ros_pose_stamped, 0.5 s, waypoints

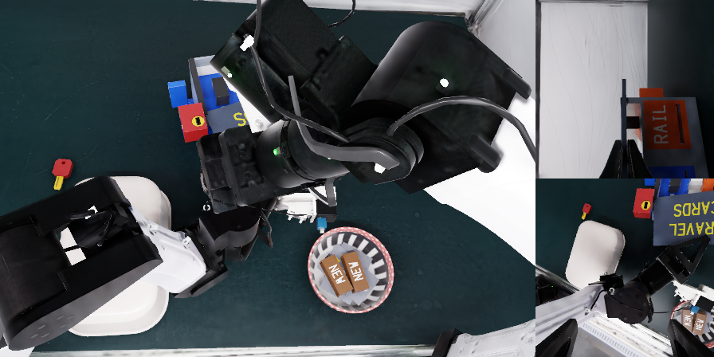R 207 -22 300, 27 35 -90, 36 -90 -24, 80. L 344 -94 121, 88 -47 -1, -2 0 -100, 4. Camera 1 2 714, 43 -10 -90, -5 -99 9
right_pose: {position: {x: 0.2075, y: -0.0217, z: 0.3002}, orientation: {x: -0.961, y: -0.160, z: -0.165, w: 0.153}}
right_gripper: {position: 0.0802}
left_pose: {position: {x: 0.3437, y: -0.0942, z: 0.1207}, orientation: {x: -0.367, y: 0.610, z: -0.603, w: 0.358}}
left_gripper: {position: 0.0040}

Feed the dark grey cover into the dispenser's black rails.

right_pose: {position: {x: 0.2073, y: -0.0218, z: 0.3002}, orientation: {x: -0.961, y: -0.159, z: -0.164, w: 0.153}}
left_pose: {position: {x: 0.3665, y: -0.0870, z: 0.1206}, orientation: {x: -0.370, y: 0.608, z: -0.603, w: 0.360}}
left_gripper: {position: 0.0000}
